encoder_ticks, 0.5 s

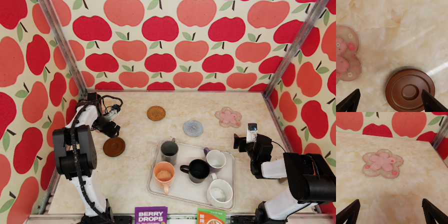R joints -3 92 19 50 -1 -7, 380 -318 72, 92 -3 -39, 1 -99 11, 92. L joints 11 110 82 -51 10 40, 401 347 70, 22 -14 -96, -50 -86 1, 87. Camera -129 82 879, 63 -2 -78, -1 -100 2
2018,3090,2262,2614,2040,1971,92,2169,3294,2982,1470,2166,2500,87

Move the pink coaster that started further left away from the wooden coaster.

2018,3090,2262,2614,2040,1971,92,2193,3312,2973,1648,2037,2009,87
